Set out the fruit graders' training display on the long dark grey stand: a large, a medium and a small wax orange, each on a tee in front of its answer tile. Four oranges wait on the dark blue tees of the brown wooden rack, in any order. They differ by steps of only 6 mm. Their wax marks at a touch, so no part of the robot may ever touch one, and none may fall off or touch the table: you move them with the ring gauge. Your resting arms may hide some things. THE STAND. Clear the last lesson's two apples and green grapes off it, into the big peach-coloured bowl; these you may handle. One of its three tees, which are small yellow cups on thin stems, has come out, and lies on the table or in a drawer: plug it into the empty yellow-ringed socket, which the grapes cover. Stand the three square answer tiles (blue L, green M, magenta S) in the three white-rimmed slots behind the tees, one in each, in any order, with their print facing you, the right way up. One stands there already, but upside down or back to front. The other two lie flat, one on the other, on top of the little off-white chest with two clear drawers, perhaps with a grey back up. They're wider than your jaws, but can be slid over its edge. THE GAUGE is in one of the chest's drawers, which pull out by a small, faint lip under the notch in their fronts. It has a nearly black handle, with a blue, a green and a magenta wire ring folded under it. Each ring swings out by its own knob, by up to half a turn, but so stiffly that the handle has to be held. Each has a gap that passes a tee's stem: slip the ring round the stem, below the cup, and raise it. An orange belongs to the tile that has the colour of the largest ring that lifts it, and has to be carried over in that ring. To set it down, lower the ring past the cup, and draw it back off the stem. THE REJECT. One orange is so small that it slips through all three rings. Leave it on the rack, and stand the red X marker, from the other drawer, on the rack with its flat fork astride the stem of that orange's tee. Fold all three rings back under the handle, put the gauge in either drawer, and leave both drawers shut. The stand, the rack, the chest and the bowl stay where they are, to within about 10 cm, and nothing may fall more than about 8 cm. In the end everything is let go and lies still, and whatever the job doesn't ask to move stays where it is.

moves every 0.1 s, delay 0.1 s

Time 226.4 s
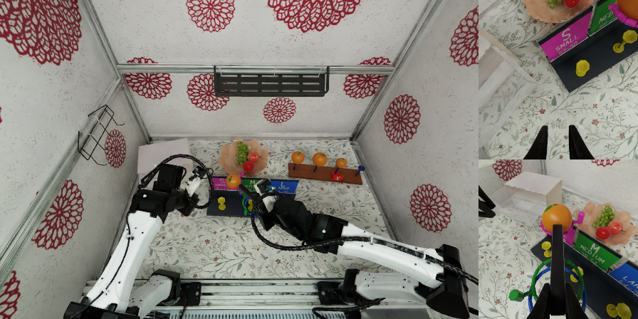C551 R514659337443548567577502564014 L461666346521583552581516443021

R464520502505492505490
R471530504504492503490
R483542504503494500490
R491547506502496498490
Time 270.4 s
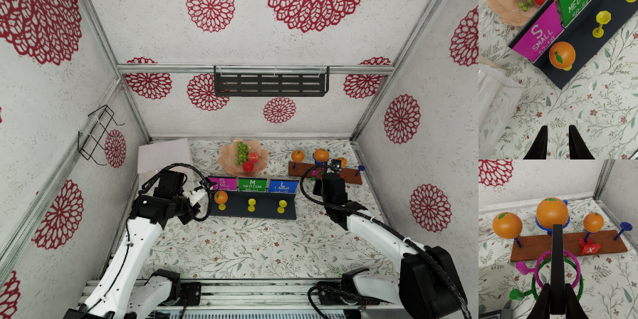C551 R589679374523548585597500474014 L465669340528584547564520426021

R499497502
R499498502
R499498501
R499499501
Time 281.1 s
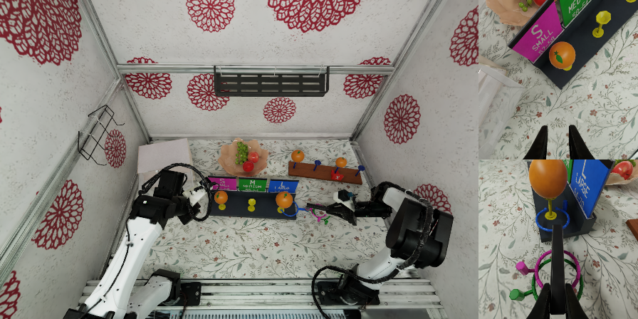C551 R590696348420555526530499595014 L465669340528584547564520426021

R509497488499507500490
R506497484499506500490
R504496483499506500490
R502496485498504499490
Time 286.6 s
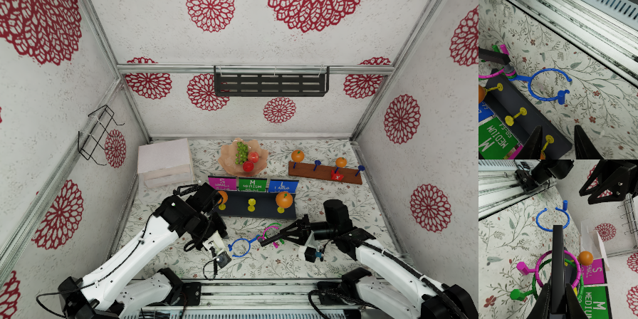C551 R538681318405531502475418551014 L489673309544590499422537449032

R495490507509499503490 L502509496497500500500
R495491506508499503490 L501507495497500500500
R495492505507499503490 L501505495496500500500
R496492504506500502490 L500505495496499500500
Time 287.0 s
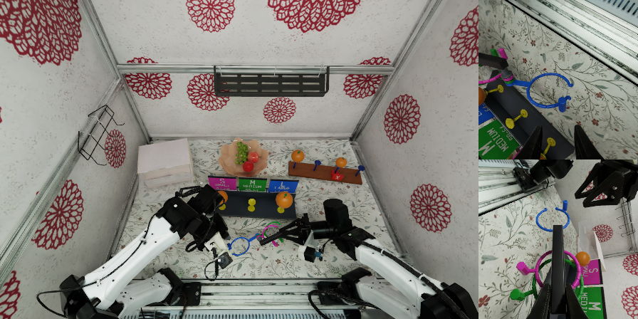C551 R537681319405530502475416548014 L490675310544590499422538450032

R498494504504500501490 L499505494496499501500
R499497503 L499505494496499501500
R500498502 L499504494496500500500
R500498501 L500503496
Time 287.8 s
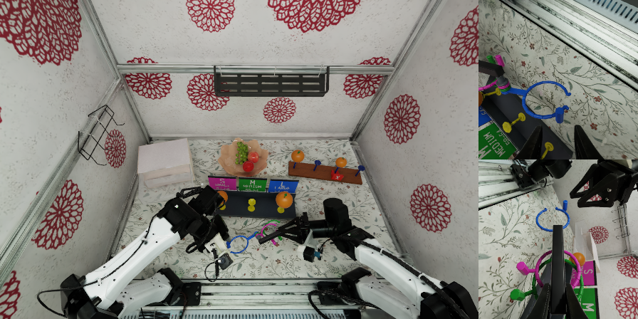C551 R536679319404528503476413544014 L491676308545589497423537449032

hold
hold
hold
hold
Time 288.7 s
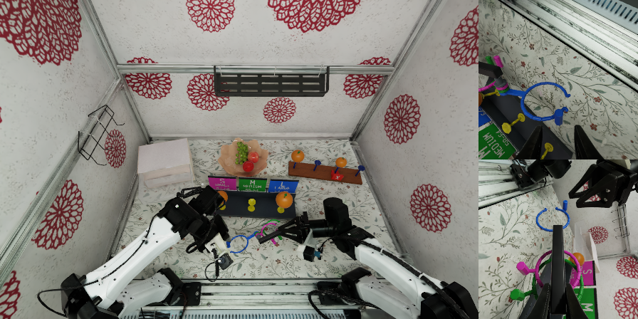C551 R536679320404528503476413543014 L491676308545589496423537449032

L500501500
L501503500
L504507501
L505509501
L506507502502499500500
L506506504
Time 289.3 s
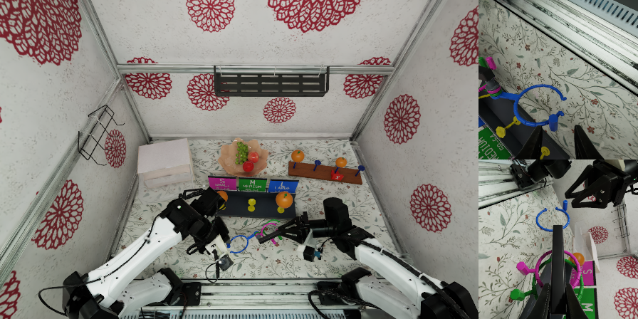C551 R536679320404528503476413544014 L491679307543590494422534448032

L506505505503498499500
L505506506503498499500
L505504506503499499500
L505503506503499500500
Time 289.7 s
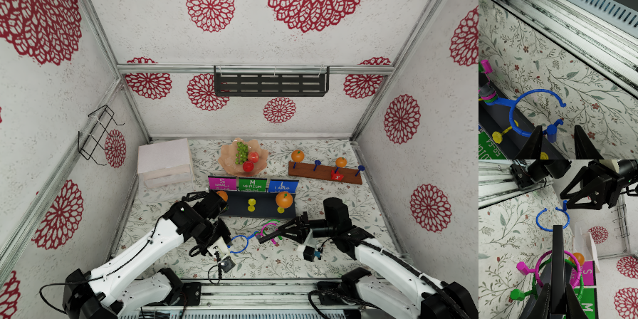C551 R536679320404528503476413544014 L492681307544590494422534448032

L504503506503499500500
L503503505503499500500
L502502505503499500500
L502500505503499500500
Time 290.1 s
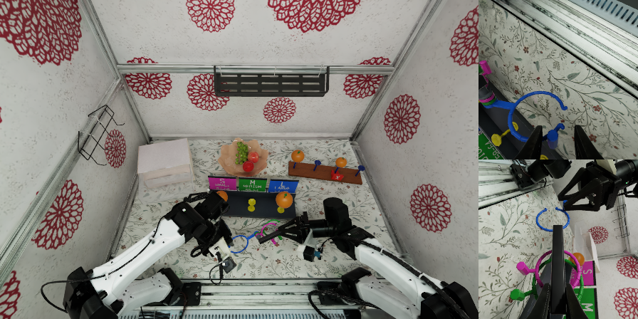C551 R536679320404528503476413544014 L493682307544590494422534447032

L501499506504499500500
L501499506503499500500
L501499506503499500500
L500499505503499500468
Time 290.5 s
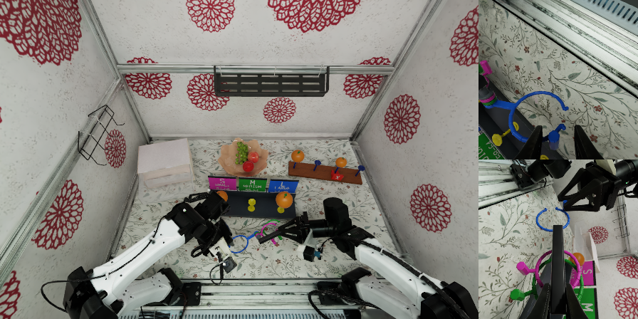C551 R536679320404528503476413544014 L493682307544589494422535448032

L500499504502499500468
L499500502502499501486
L498500501501499501491
L498500501501499501491
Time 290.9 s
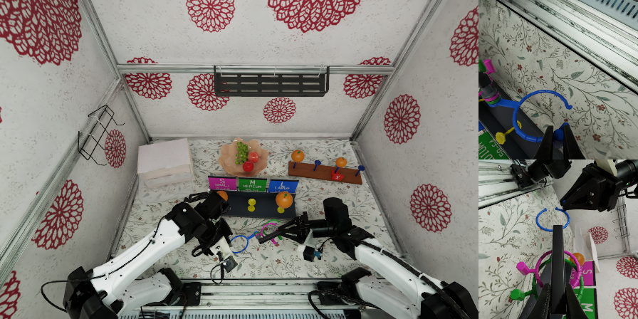C551 R536679320404528503476413543014 L494682308545589496423536448010

L498500501501499501491
L498500501
hold
hold
hold
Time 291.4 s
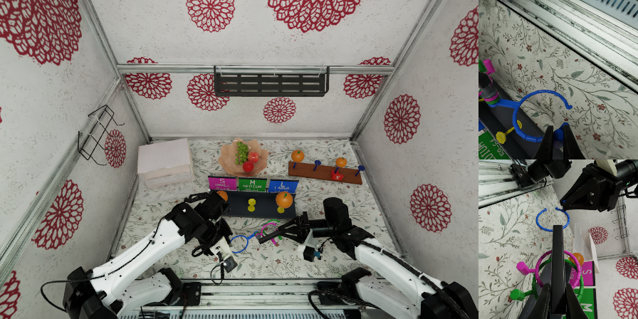C551 R536679320404528503476413543014 L494682308545589496423537448010

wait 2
R502499501496503501490 L504499501500500496491
R503498502493505501490 L508496503500500491491
R505494503489508502490 L514494506500498483491
R508491504486512503490 L519493509500496476491
R511487505482516505490 L526489514500492468491
R513486505479519507490 L531484517500489463491
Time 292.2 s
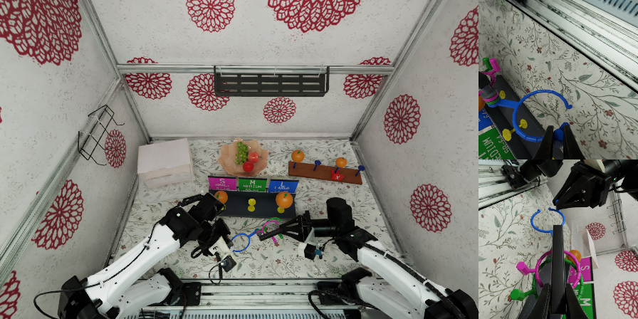C551 R537676320404526508481415549014 L495681309556583499430547446010

R515483506478521509490 L536479520499483459491
R515481507477521511490 L538473522498478457491
R515479509478522513490 L540466524498473457491
R515480509478521514490 L539461526497469457491
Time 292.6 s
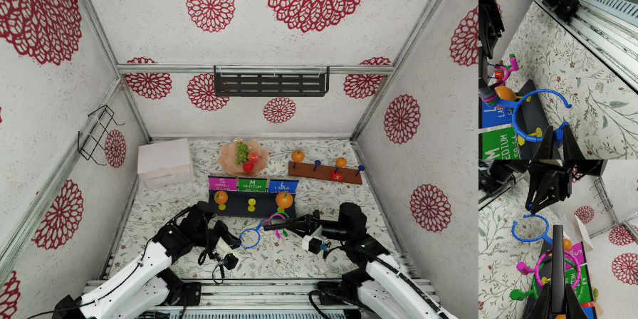C551 R542668322405520523500424564014 L503680310581558507459565436010

R516480510479521516490 L538456527497465458491
R516479512480522517490 L537450529498462457491
R516477513482521519490 L536448528497460459491
R515476514484521520490 L535447529497459461491
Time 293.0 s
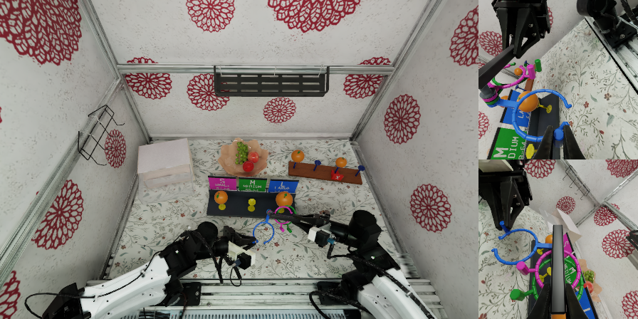C551 R546660323409511539523436573014 L516674310592530527499569428010

R515475515486521521490 L535449530499458464491
R516474516488521522490 L534451531500458467491
R516470516491521523490 L535450532503459470491
R515468515494520523490 L535453532505460474491
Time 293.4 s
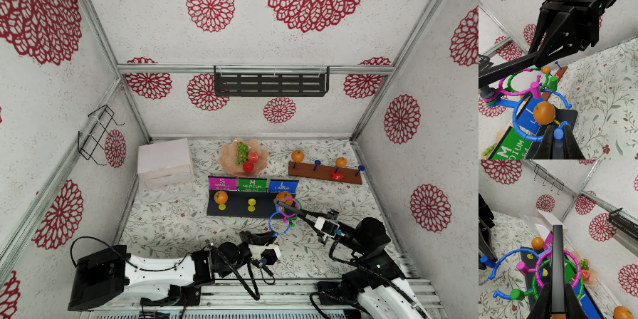C551 R550654326416503554546452575014 L532667314583508555540560431010

R512470512497516521490 L532460530507464479491
R511472510499514520490 L531465528508468483491
R509476507500511516490 L525471524509474487491
R507479505501508514490 L521476519508479490491
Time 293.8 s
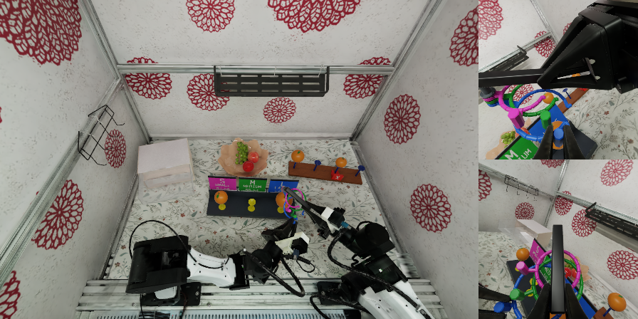C551 R552648329426493566564466569014 L547658321561492579570552451010

R504484502502505510490 L513483513507486494491
R502488500503503508490 L509488509506491497491
R501490500503502506490 L504492505504496499491
R502492500503501505490 L503494504504497500491
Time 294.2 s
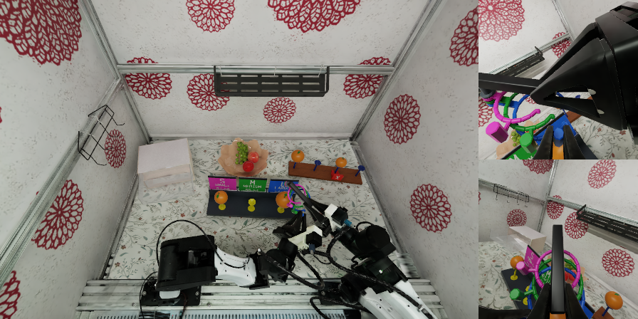C551 R553645330429489570570471566014 L552655325548485586580548464010

R502493500502501504490 L502496503503498500491
R501494499502500504490 L502496503503499500491
R502494500502501504490 L502496503
R501495499502501504490 L502497503
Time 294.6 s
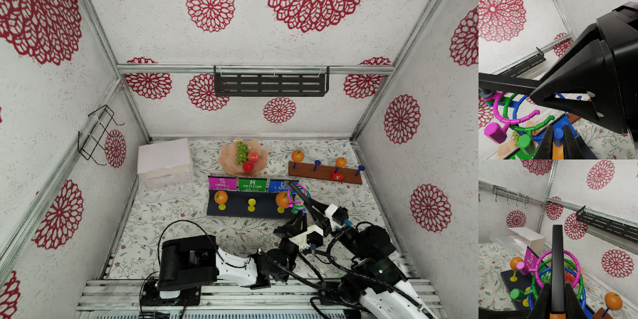C551 R553645330430488570570471565014 L552654325548484586580549465010

R501495499502500503490 L502497502
R501496499 L502498502
R501496499 L502498502
R501496499 L502498502
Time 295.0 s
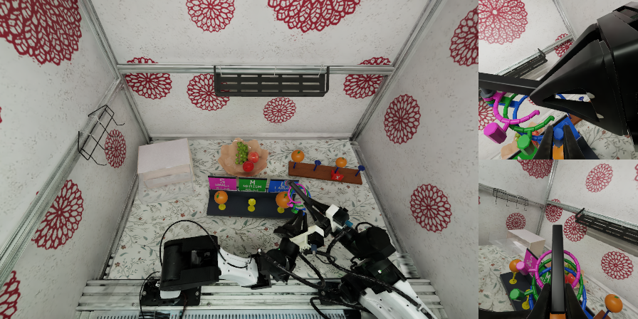C551 R553644330430486570570471565014 L552654325547482587580550467010

R501497500 L501499502
R500498500 L501499502
hold
hold
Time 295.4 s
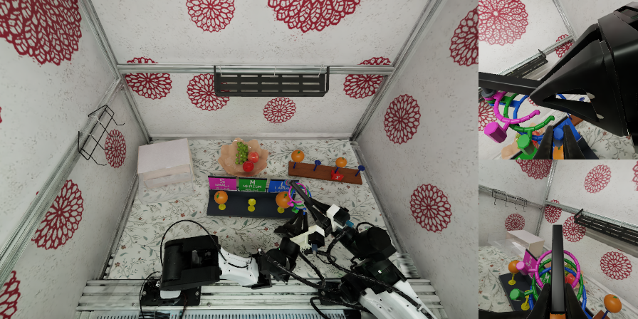C551 R553644330430485570571472564014 L552653325547482586580550467010

hold
hold
L500501501499500499514
L500501501499500499512
L499501498499500499510
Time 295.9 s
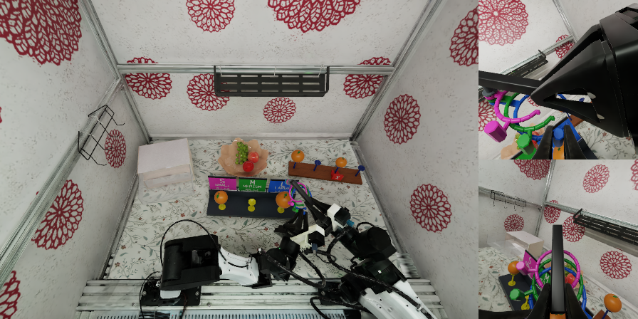C551 R554643330431484570572474565014 L552653326547482586581549467016

R499502499501500497490 L498504494
R499503499502500496490 L495506489
R499503500502500496490 L492507485
R499503500502500496490 L489508480500499504500
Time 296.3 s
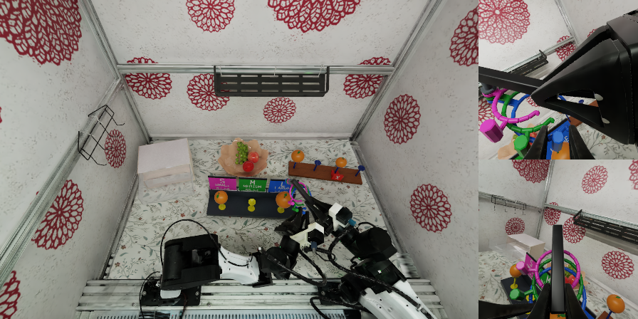C551 R554643330431483570572476565014 L552652326547481586582547466021

R500502500501501497490 L486510478499499506500
R501502501 L485507479497499508500
R501502501 L485502481495499509500
R501502501 L483494485493499509500
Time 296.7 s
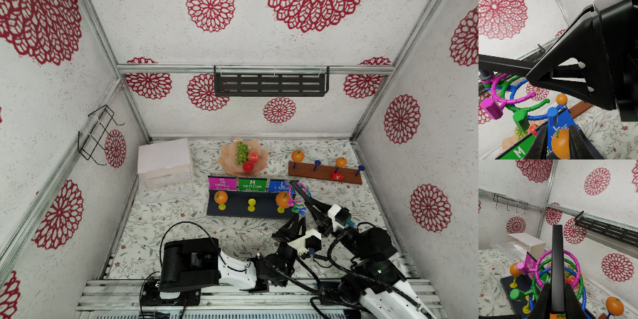C551 R553643329430483569571473565014 L550657323546485588580550467021

R500502501 L481493487492499510500
R501502501 L482495488492500510500
L483497488492500510500
L488498489494501509500
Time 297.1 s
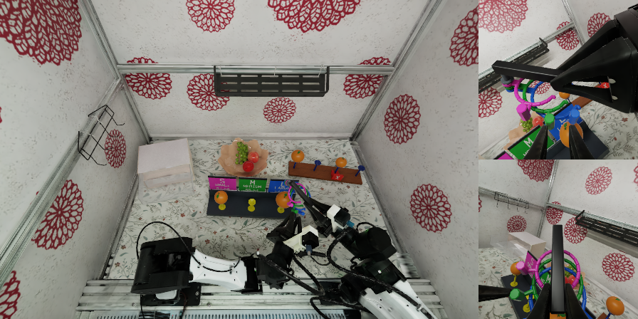C551 R553643329429484569570472566014 L544651321544494590579550464021

L491496490495501507500
R501498501 L496495494497501505500
R501498501 L498495497499501503500
R501498500 L499495497
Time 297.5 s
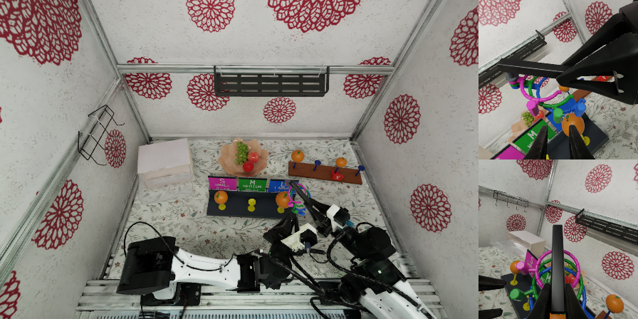C551 R553644330430485570571473565014 L543651321544501590576552462021

R500498500 L500494498
R500498500 L501493501
R500498500 L501493501
R500498500 L502494499
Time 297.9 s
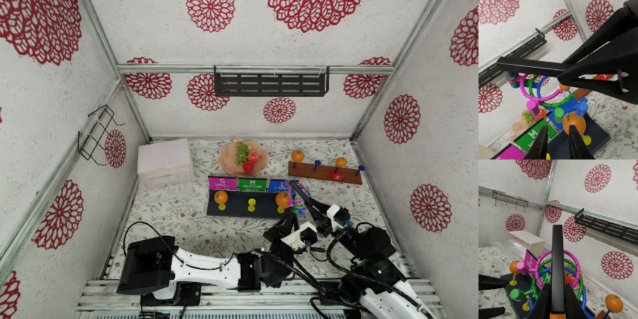C551 R553644330430485570571473565014 L542651323543502590577552463021

L503495497501503501500
L504496495501503501500
L503496495501503501500
L503497494501503501500
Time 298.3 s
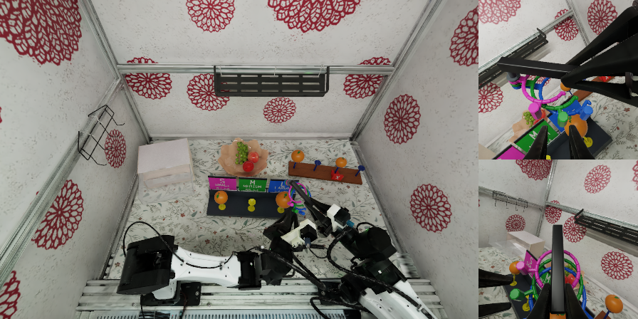C551 R553643330430485570571473565014 L542651324542502591577552463021

L503497494501503501500
L503497494501503501500
L502497495501503501500
L502497495
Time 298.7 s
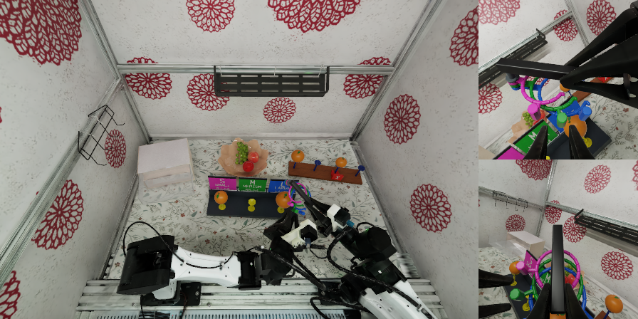C551 R553643330430485570571473565014 L543651323543502590577552462021

L501497496
L500497497
L499497498
L499498498
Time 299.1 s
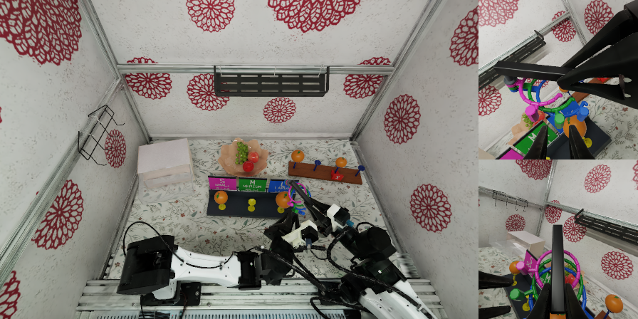C551 R553644330430485570571473565014 L543651323544502590575553462021

L499498499
L498498499
L498498500
hold
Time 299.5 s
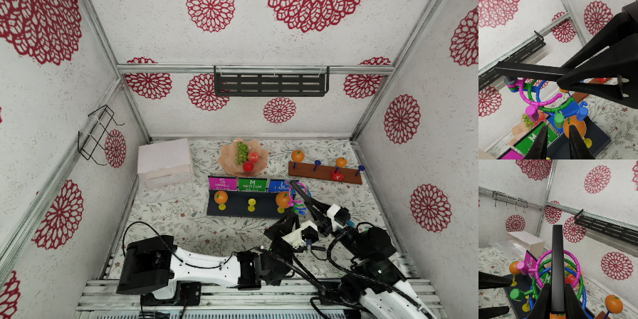C551 R553643330430484570571473565014 L543650323545502589575553461021

hold
L500502500
L500502500
L500502500
L500502500
L500502500
L500502500
L501502501
L501502502
L503501505
L504501507
L505501506
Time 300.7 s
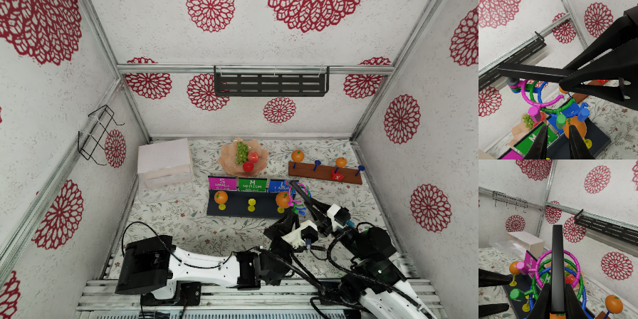C551 R553643330430484570571473565014 L543650323545501589576553461021

L506500508
L507500511
L507499512500499501500
L507499511
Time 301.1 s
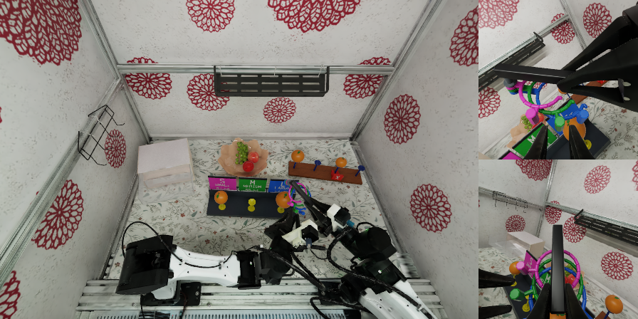C551 R553643330430484570571473565014 L544650323546501589575553461021

L506498509
L505500507
L504501507
L504501506
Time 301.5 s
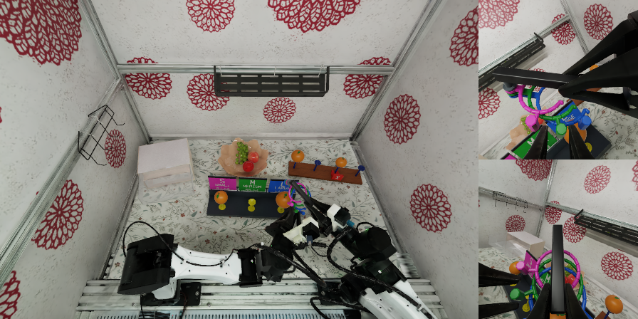C551 R553643330430484570571473565014 L544649325546501589576552460021

L504501506
L504501506
L503501505
L502501503500499501479
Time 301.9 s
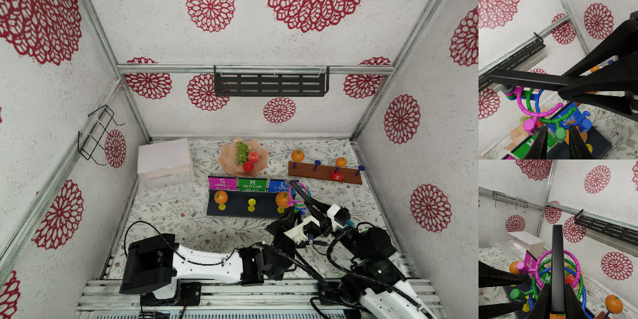C551 R553643330430484570571473565014 L545649326545501589575553461021

L501501501500499501479
L500500500500500500491
L499500500500499500491
L499500500500499500491
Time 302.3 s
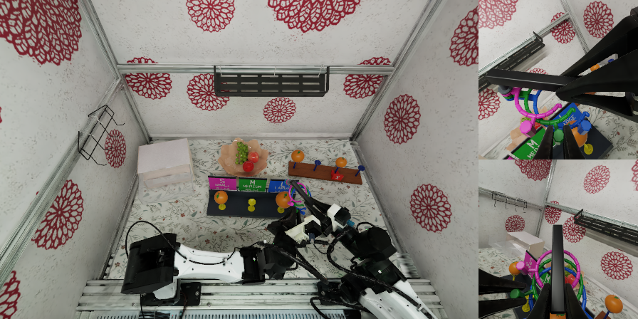C551 R553643330430484570571473565014 L546649326545502589575554461010

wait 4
R498503498501498497490 L499505497498504502491
R496506496501496495490 L499509494497508505491
R493510492502493492490 L493516488495515509491
R491513489503490489490 L488521481494522513491
R488518486506486484490 L479530473493531517491
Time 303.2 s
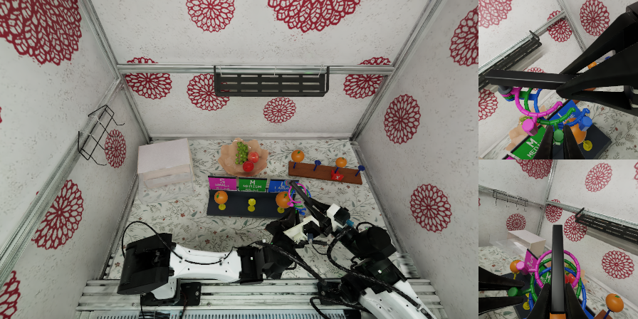C551 R553644330430486570571473565014 L545650326547504588573554458010

R487521484507484482490 L475537468492537521491
R486525483509482479490 L468542465493543524491
R485526483511481479490 L463546464494546527491
R485528484513480478490 L460548464496546528491
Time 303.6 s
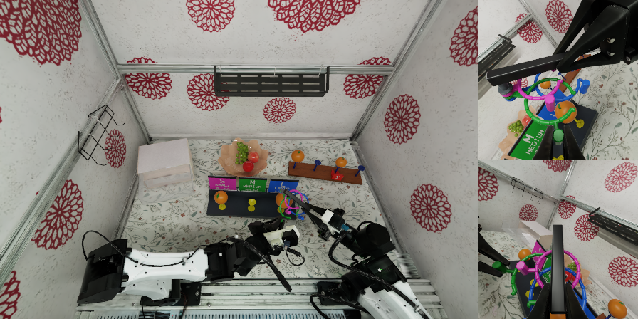C551 R551649327421494560557459571014 L533657320570520569546561436010

R485529484514479479490 L458549464497546529491
R485530485516479479490 L457549468499544531491
R485531486517479480490 L456549471500542532491
R485532486519478481490 L456547475501538534491
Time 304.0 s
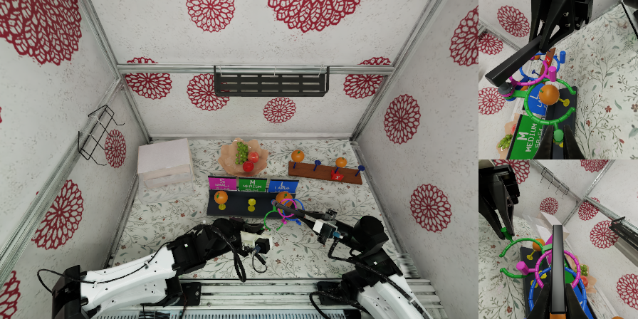C551 R547657325411505546535442573014 L519664317582539541505568427010

R485531486520477482490 L455544477501535537491
R486530486521477484490 L456536480502530539491
R486529488523477485490 L457532483502526541491
R485529489523478486490 L460526484501522542491
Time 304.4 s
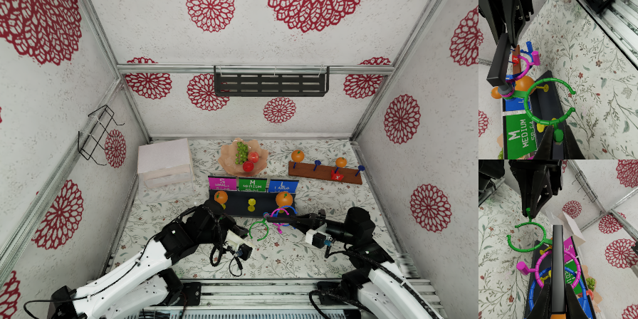C551 R543666323405515528509427568014 L507672315574563521463565434010

R485529490523478488490 L462521486501519543491
R486527490521480490490 L469516485499515540491
R487526490520481491490 L475512485499511537491
R489521492516484493490 L483509486498508530491
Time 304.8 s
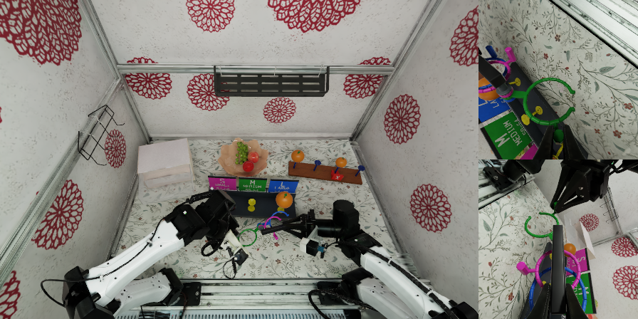C551 R539673322403522514489418556014 L500676314551585512432548445010

R491515494514487495490 L489504488498505524491
R494511495509491496490 L494502490498503515491
R496508495505494497490 L498502490498502509491
R497505495503496498490 L499502491497501504491
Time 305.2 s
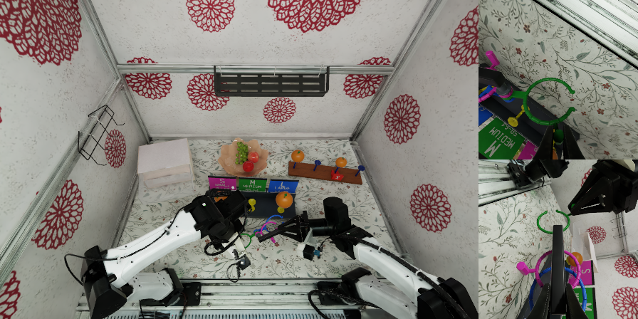C551 R536679321404526503478413543014 L498677313526596510417527452010

R498504496501497499490 L499501492497500502491
R499504496 L499501492497500501491
R499503496 L500501492497500500491
R499503496 L500501492
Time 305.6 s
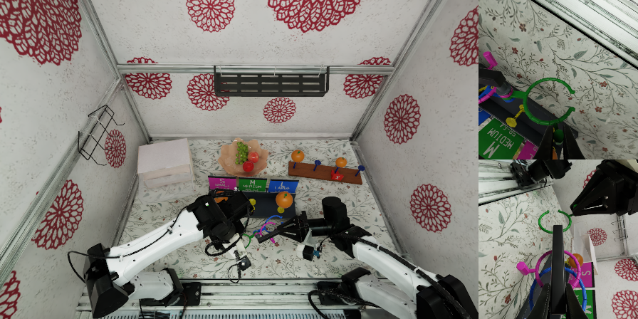C551 R535679321404527502476412541014 L498677312523597510416525452010

R499503496 L500501492497500500491
R500503496 L500501493
R500502497 L500500494
R501502498 L500500496
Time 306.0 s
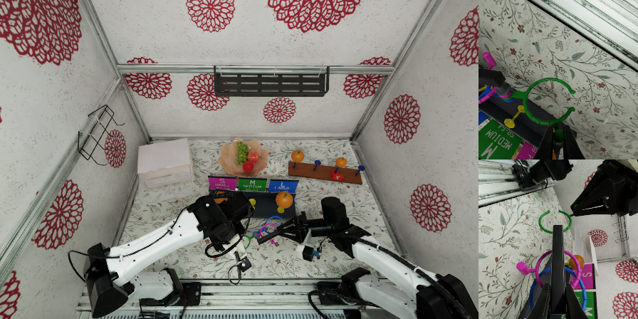C551 R535680320404528501475412541014 L497677311522597509416523452010

R501501499 L500500496
L500500497
L500500497
L500500497
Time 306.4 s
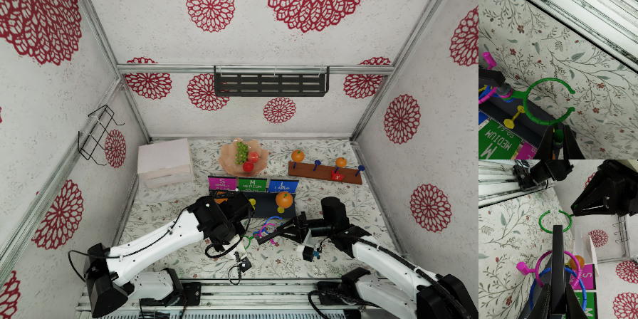C551 R535680320404528501475412541014 L497677311522597509416523451010

L500500497
L500500498
L500500498
L500500498
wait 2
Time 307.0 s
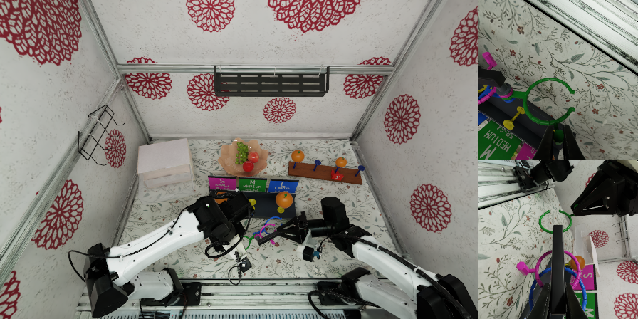C551 R535680320404528500475413541014 L498678311522597508416523451010

hold
hold
hold
L500499500500501500514
L500500500500500500512
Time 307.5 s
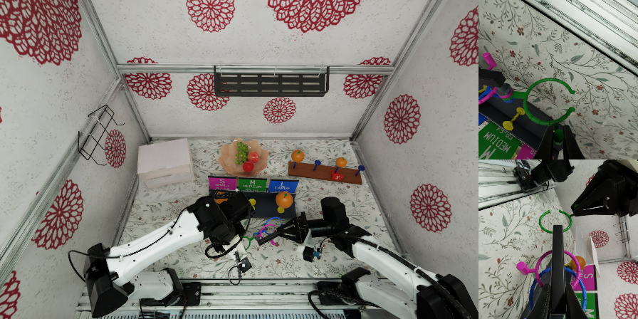C551 R535680319404528500475413541014 L498678310522597508416523451010

L500500501501500500510
R500501500497501500490 L498501505503499502500
R500501500496502500490 L496501506503499503500
R500501500496502500490 L496500506503499503500
